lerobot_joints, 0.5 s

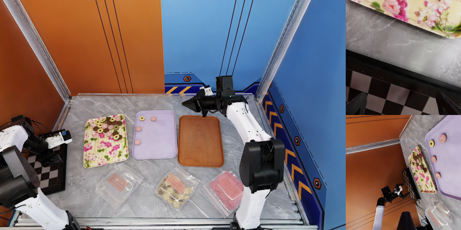R joints 7 108 95 -31 -56 58, 457 -114 258, 32 87 -38, -23 -32 -92, 0. L joints 32 103 78 -60 13 89, 315 459 86, 19 -13 -97, -83 -55 -9, 88. Camera -128 -62 881, 64 0 -77, 0 -100 -1
{"right_j1.pos": 6.6, "right_j2.pos": 108.1, "right_j3.pos": 95.2, "right_j4.pos": -31.1, "right_j5.pos": -55.8, "right_j6.pos": 58.3, "right_grip.pos": 0, "left_j1.pos": 32.0, "left_j2.pos": 103.2, "left_j3.pos": 78.1, "left_j4.pos": -60.0, "left_j5.pos": 12.7, "left_j6.pos": 88.6, "left_grip.pos": 94}

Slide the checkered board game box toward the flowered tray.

{"right_j1.pos": 6.6, "right_j2.pos": 108.1, "right_j3.pos": 95.2, "right_j4.pos": -31.1, "right_j5.pos": -55.8, "right_j6.pos": 58.3, "right_grip.pos": 0, "left_j1.pos": 42.2, "left_j2.pos": 89.3, "left_j3.pos": 53.3, "left_j4.pos": -25.0, "left_j5.pos": 27.1, "left_j6.pos": 37.6, "left_grip.pos": 94}
